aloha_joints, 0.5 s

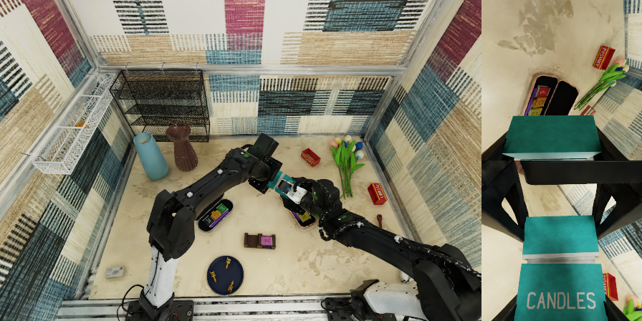R joints 28 74 35 15 -1 -39, 350 -116 156, 79 44 -44, 62 -56 55, 70. L joints -42 117 108 -46 5 -92, 386 -58 171, 35 -44 -83, 65 -52 55, 69. Camera -108 54 875, 63 0 -77, -1 -100 -1
[-0.729, 2.036, 1.877, -0.807, 0.085, -1.611, 0.75, 0.490, 1.296, 0.610, 0.253, -0.022, -0.681, 0.75]

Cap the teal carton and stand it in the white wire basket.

[-0.728, 1.969, 1.833, -0.812, -0.063, -1.669, 0.68, 0.487, 1.290, 0.620, 0.248, -0.037, -0.687, 0.69]
